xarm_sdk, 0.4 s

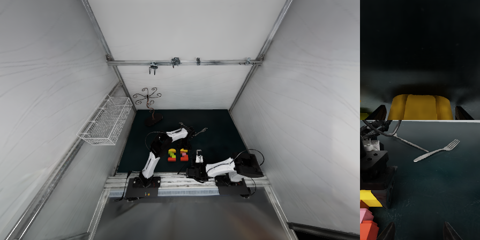R 169 -82 68, 91 0 -42, 0 -100 0, 55. L 231 21 19, -27 1 -96, 1 -100 -2, 81. Camera -133 65 886, 64 -1 -77, -2 -100 0
right.set_servo_cartesian([168.7, -82.3, 68.3, 180.0, -64.9, -0.2])
right.set_gripper_position(497)
left.set_servo_cartesian([230.6, 20.8, 19.5, -179.1, 15.9, 0.6])
left.set_gripper_position(735)

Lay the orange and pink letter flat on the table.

right.set_servo_cartesian([168.6, -82.2, 68.1, 180.1, -64.8, -0.3])
right.set_gripper_position(493)
left.set_servo_cartesian([231.3, 20.4, 52.1, -179.4, 15.5, 0.1])
left.set_gripper_position(751)
